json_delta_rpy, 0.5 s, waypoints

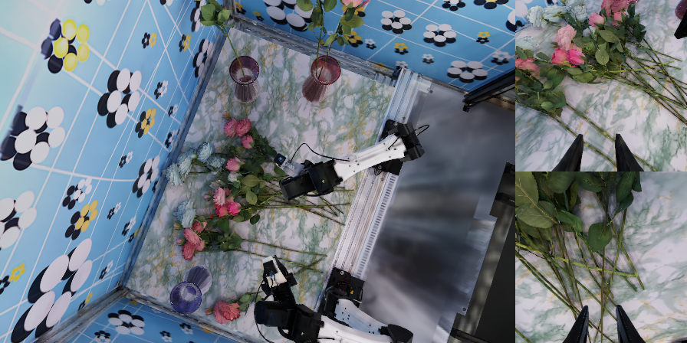R 295 -56 144, 18 -3 -98, -23 -97 -2, 24. L 284 234 196, 48 -57 -67, -72 -69 6, 29. Camera 405 40 1210, 2 -6 -100, -93 -36 0

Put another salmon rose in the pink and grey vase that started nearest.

{"right": {"position": {"x": 2.7, "y": -0.9, "z": -25.6}, "rotation": {"roll": -1.6, "pitch": 0.9, "yaw": -1.3}}, "left": {"position": {"x": -29.3, "y": -15.8, "z": 17.3}, "rotation": {"roll": -6.1, "pitch": -7.9, "yaw": -15.6}, "grip": 0.32}}
